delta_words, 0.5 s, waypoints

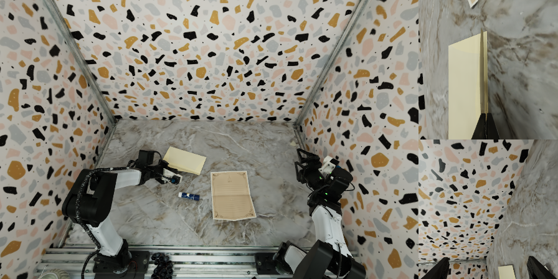R 375 644 425, -21 18 96, 20 97 -14, 79. L -155 832 467, 66 63 41, -24 69 -68, 1. Camera 871, 1 78 63, 100 -1 0

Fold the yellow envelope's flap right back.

R right 0 tipaway 0 open 1 L left 7 down 13 away 4 tipaway 14 cw 11 tipright 6 close 1
